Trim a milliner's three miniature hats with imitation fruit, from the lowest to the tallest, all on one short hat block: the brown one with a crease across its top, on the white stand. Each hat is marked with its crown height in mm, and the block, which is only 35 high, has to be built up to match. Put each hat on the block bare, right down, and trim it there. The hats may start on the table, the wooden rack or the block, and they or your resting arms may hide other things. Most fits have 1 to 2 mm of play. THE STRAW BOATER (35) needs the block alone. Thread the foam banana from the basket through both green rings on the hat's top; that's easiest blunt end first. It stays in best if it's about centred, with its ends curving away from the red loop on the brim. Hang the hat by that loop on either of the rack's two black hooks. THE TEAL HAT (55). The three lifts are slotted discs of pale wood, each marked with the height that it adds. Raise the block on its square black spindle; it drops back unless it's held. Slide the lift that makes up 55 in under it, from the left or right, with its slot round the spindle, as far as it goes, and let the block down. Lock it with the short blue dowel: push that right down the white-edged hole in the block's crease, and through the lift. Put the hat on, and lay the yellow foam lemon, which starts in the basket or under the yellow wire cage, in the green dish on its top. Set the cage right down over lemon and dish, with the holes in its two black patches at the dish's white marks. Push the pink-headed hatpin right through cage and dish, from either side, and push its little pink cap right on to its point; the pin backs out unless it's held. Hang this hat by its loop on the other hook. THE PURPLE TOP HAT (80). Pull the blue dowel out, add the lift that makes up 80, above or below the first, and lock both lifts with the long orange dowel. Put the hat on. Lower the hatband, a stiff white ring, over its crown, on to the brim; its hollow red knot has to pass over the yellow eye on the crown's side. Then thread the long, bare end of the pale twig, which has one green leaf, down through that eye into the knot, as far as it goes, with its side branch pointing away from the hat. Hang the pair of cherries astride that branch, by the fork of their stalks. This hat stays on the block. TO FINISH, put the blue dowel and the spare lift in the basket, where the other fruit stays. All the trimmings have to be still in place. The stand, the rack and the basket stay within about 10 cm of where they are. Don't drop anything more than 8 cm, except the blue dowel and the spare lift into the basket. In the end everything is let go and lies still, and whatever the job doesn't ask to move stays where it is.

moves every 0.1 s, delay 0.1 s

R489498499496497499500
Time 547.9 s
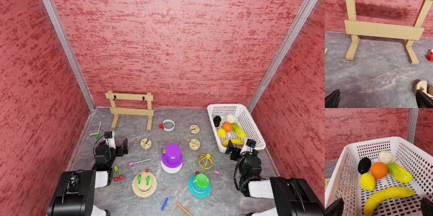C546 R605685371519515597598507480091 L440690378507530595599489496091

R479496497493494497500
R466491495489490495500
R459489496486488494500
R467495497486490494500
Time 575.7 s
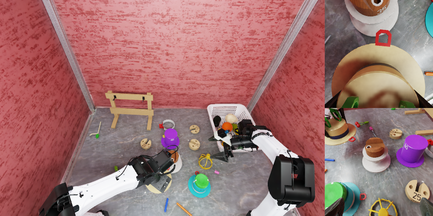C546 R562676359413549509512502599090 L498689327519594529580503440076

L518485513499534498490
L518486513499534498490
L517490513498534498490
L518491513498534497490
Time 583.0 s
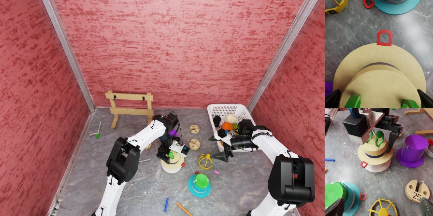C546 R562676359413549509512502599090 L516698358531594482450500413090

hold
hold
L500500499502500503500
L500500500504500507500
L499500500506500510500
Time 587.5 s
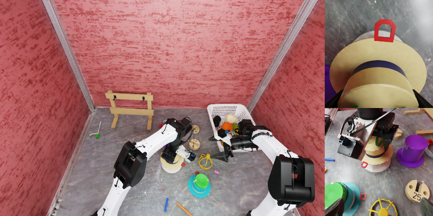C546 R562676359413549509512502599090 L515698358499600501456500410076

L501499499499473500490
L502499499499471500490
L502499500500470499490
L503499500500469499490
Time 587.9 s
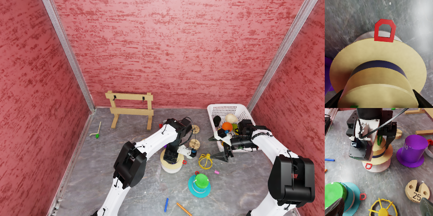C546 R562676359413549509512502599090 L515698358499600501477501403076

L503499500500469499490
L502499500499469499490
L502499500499469499490
L503499500500469499490
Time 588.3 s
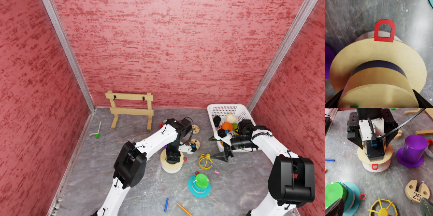C546 R562676359413549509512502599090 L515698358499600501506501400076

L503499501500469499490
L503499501500469499490
L503499500499470500490
L502499500500470500490
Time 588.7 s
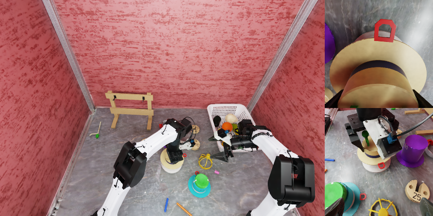C546 R562676359413549509512502599090 L515698358499600500534501406076

L503499501500470500490
L503499502500470499490
L504499502500470499490
L503499502500470499490
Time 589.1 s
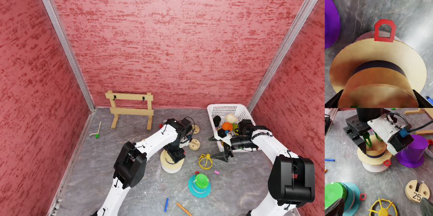C546 R562676359413549509512502599090 L515698357499600500559501420076

L503499502500469500490
L503499502500469500490
L503499502500469500490
L503499503500470500490
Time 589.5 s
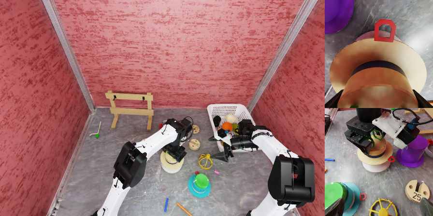C546 R562676359413549509512502599090 L515698357499600500580501440076

L503499503500470500490
L503499503500470500490
L503499503500470500490
L504499503500470500490
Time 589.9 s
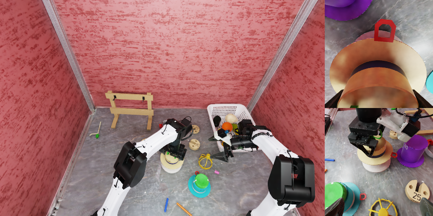C546 R562676359413549509512502599090 L515698357499600500594501465076

L503499503500469500490
L503499503500469500490
L503499504501469500490
L503499504501470500490
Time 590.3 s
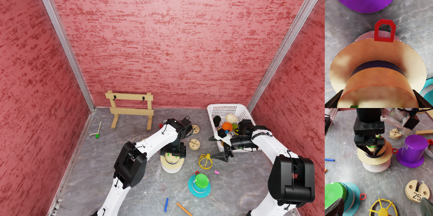C546 R562676359413549509512502599090 L515698357500600499600500494076

L503499504501470500490
L502499504500470500490
L502499504500470500490
L502499504500469500490
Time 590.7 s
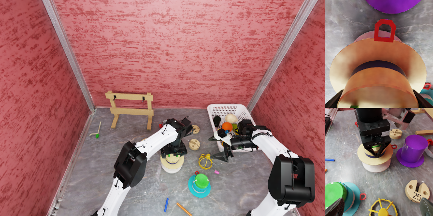C546 R562676359413549509512502599090 L515698357500600499598500522076

L502499504500469501490
L502500504500469501490
L502500504500469501490
L501500504501469500490
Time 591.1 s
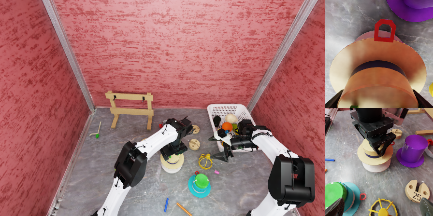C546 R562676359413549509512502599090 L515698357500600499587500549076

L502500504501473500490
L501501504501476500490
L501501504501483501490
L501501504501490501490
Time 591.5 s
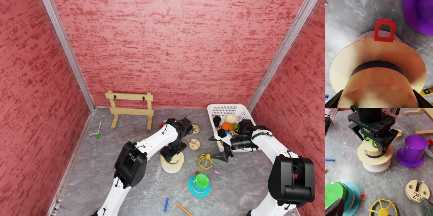C546 R562676359413549509512502599090 L515698357500600499572500569076

L501500504501494501490
L501501504501497501490
L501501504
L501501504
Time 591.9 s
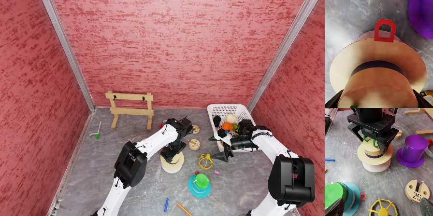C546 R562676359413549509512502599090 L515698357500600499568500574076

L501500504
L501500503
L501501503
L501501503
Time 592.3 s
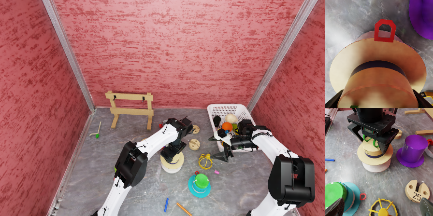C546 R562676359413549509512502599090 L515698357500600499567501574076

L501501502
L500501502
hold
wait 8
L500500501500500500516
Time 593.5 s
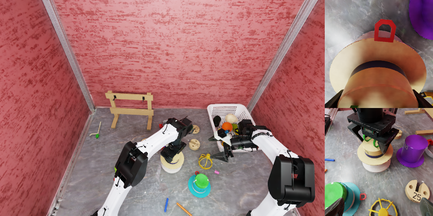C546 R562676359413549509512502599090 L515698357500600498567501574076

L500500501500500500516
L500500501500500500512
L497496497
L497494497
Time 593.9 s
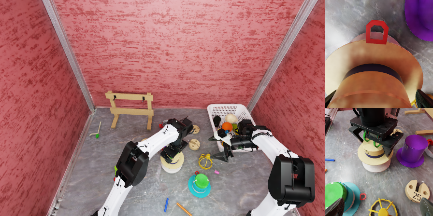C546 R562676359413549509512502599090 L516700358500600500567500574091

L497494497
L497494497
L497495497
L498495497
L499495498
L499495499
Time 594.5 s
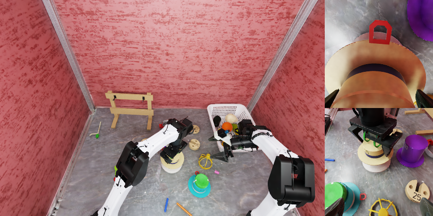C546 R562676359413549509512502599090 L516700358499600499567501574091

L500495500
L501495500
L501495501
L501495501
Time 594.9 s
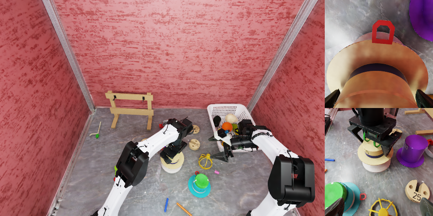C546 R562676359413549509512502599090 L516699357499600499567502574091

L501497501
hold
hold
hold
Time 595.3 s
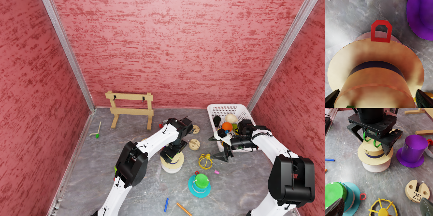C546 R562676359413549509512502599090 L516698358500600499567501574091

hold
R503500502497505500460 L500487500501500499500
R506500505494509499460 L500473500
R509500508492514499469 L500459500503501498500
R513497511491518498491 L498453498503503497500
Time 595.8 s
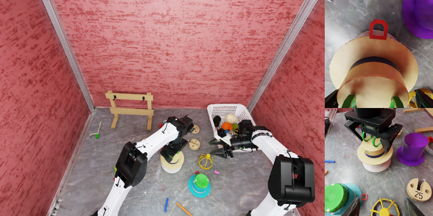C546 R562677359414549510516506599049 L516693358501600501567499574091

R513497511493517497495 L496464497502503499500
R514497513491519496500 L493472497505509499500
R515499515489521496500 L491480498507514500500
R518499516488524496500 L482484500510518499500
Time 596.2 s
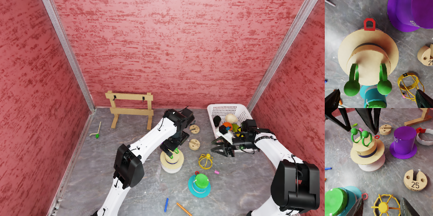C546 R565676361417552519531515594042 L516680358506600506570491571091

R519499517487526496500 L477485505514521498500
R520499518487526496500 L470490507516523497500
R520499519487527496500 L464492514519523495500
R520499519488527496500 L462495516519523495500
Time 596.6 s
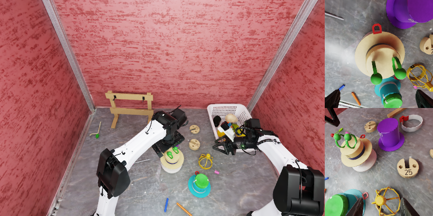C546 R569677364424558528551528581042 L507674355511598514581483556091

R520498518488526495500 L463496517519524495500
R517497515492521496500 L478498517516520495500
R517497516493520496500 L479499514515520495500
R517494518493521496500 L477500513515522495500
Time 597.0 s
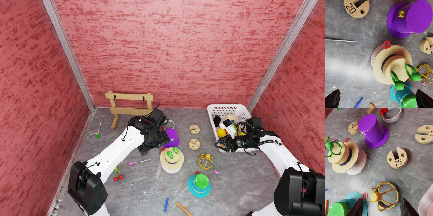C546 R573678367432565534568537563042 L493672356518595526589473538091

R515492517496518496500 L479501510512518496500
R516489519496519495500 L476497511514519495500
R517489519495520495500 L475496511515522495500
R515489518497517495500 L479500508512519496500
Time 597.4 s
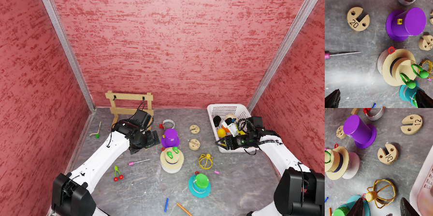C546 R577679369440571538578541546042 L483671357526591533592466521091

R516491517495519495500 L476498509514520496500
R516494517493520495500 L476498508515523495500
R514494516495517496500 L480500507513521495500
R514496516494518496500 L476497507514521495500
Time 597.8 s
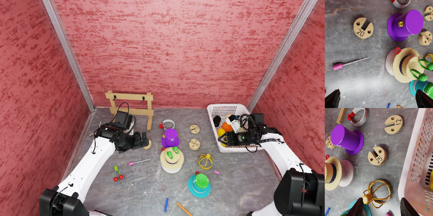C546 R581676372451576542587541527042 L469669358534586538592462504091

R514499516491520496500 L476496507515524495500
R512499515493517496500 L481498506513521495500
R513498516493518496500 L477497504514522495500
R515498515491520496500 L476498501515525494500
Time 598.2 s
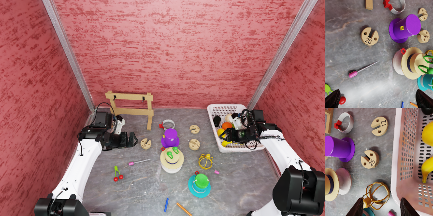C546 R584677374458581542590542511042 L460667359542581541591459488091

R513497515493517496500 L480499500512522495500
R513498515493518495500 L478500500513523495500
R514499514491519495500 L477499501513525494500
R513499514493517496500 L480496503512522494500
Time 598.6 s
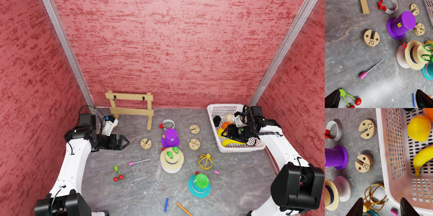C546 R587677377466585540591540492042 L450667358551576541586459470091

R515499515492519495500 L480495504513520494500
R516500513490521495500 L485494501513520493500
R518499516489524495500 L492496501510516493500
R519501516488525495500 L497498502508511494500
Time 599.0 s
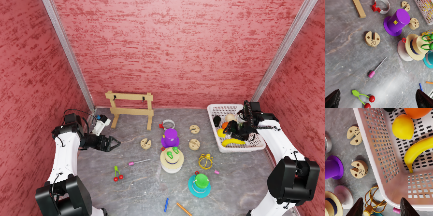C546 R590676380475590535589536472042 L441665359559571540579460454091

R519508513487526494500 L506499502505508495500
R519513512486526494500 L506499504504506495500
R519522511486526494500 L504499505503504496500
R520527512486527494500 L503500506503503496500
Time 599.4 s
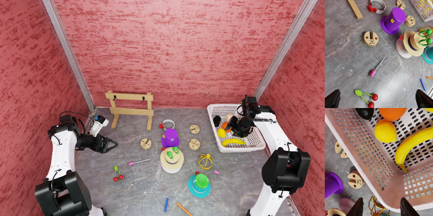C546 R594678384484595527580528447042 L441665358562569538576461448091

R518530511488524494500 L502501505502502496500
R517528510490521494500 L501500504502501497500
R515523509493517494500 L501500503
R513518510495514494500 L500500502
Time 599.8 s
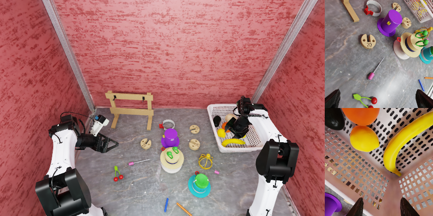C546 R598688386491598515567517428042 L442665359565566538573459445091

R511510509498510494500
R510508509499508495500
R510508508499507495500
R510509509499506495500
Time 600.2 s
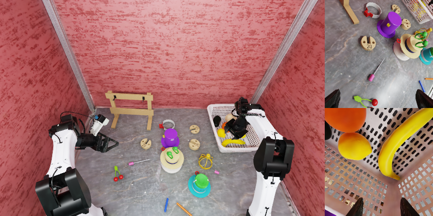C546 R599692387493599511560513421042 L442665359566565538573459444091

R510511508498506495500
R510511507498506495500
R510510507499506495500
R510508507499505495500
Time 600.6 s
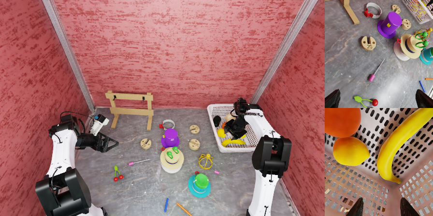C546 R600695388494599508557510418042 L442665360566565539573460444091

R509505507500504495500
R509504507501502495500
R508502506501502495500
R508502505501501495500
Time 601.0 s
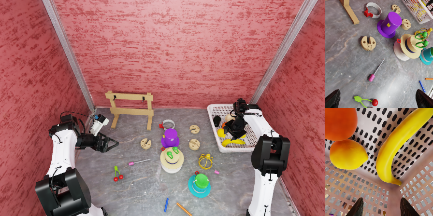C546 R600696388494600507555509417042 L442665359566565539573459444091

R508502505501501495500
R508502506501501495500
R507502505501501496500
R505502505501501497500
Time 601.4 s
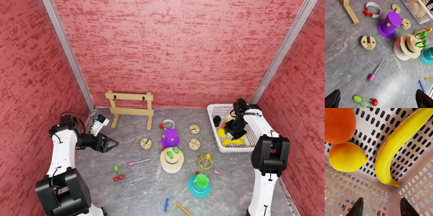C546 R601696388497600507554508416042 L442665359566565538573459445091

R503501503
R501500503
R500499502
hold
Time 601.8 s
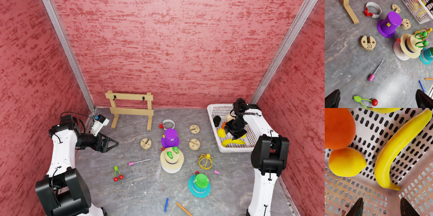C546 R602697389499600508554507416042 L442665359566565538573459445091

hold
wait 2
R499511499
R498522499500502500500
R498533498
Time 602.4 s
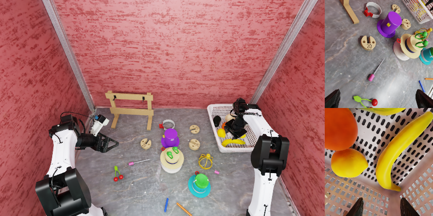C546 R602697390499600509554508416042 L442665359566565538573459445091

R498535498499503501500
R498529501
R497525502
R497522501
